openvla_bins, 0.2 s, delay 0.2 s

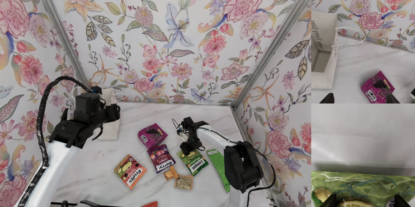R 201 283 839, 1 69 73, 84 -40 37, 66. L -198 28 632, 14 -23 96, 96 -19 -18, 63. Camera 834, 0 -69 -72

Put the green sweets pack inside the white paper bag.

128 128 128 128 128 128 155 128 128 128 128 128 128 174
